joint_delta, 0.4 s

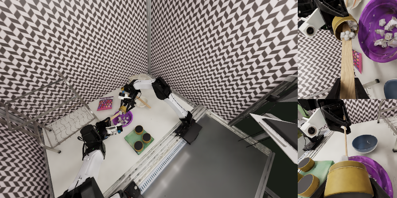R joints 15 140 116 -71 -74 -79, 402 -26 130, -28 92 -28, 94 20 -27, 62. L joints -17 86 40 23 29 102, 381 109 166, 63 -69 -35, -25 24 -94, 19. Camera -33 141 765, 45 -45 -77, -71 -71 0

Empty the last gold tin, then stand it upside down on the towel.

R498501497509500505459 L502499499494502500481
